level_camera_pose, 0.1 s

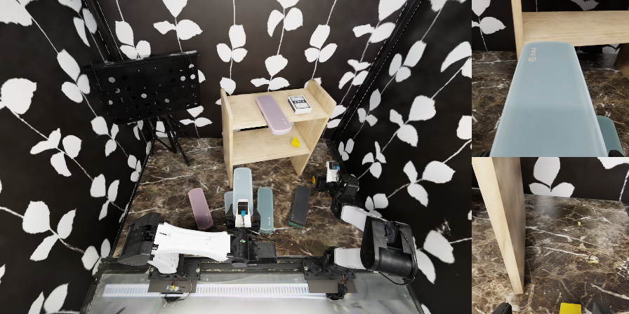R 419 750 519, -8 33 94, 100 -2 10, 54. L 35 660 300, 3 23 97, 100 -5 -2, 73. Camera 887, 1 77 64, 100 -1 0
R605688380492533594600498510054 L509665325503523597600495498073

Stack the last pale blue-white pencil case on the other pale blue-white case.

R613704376495539592600496507060 L509682325500522598600491502032
